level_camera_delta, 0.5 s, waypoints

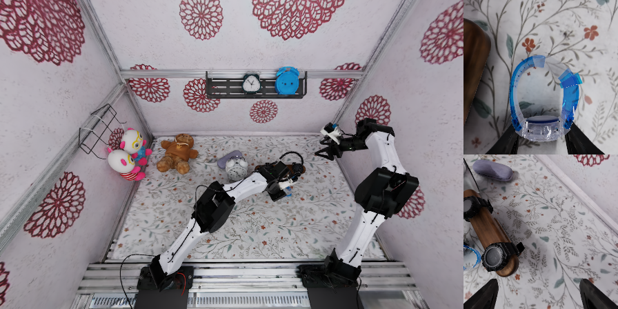R 421 604 543, -61 67 42, 56 -1 83, 80. L 230 776 398, 46 88 16, 32 0 -95, 44. Camera 799, 0 77 64, 100 0 0

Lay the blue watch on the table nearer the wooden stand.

R500503500499500500499 L481464492500500500518
